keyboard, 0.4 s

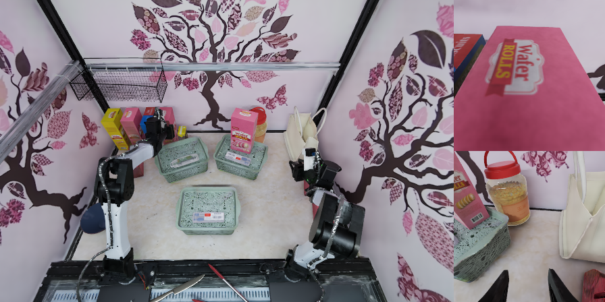R 311 737 540, -30 32 90, 95 10 29, 42. L -317 730 764, -1 39 92, 100 0 2, 61. Camera 891, 0 77 64, 100 0 0

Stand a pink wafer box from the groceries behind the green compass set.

R> d32 f15 s30 k5 e10 l2 x1 L> x41
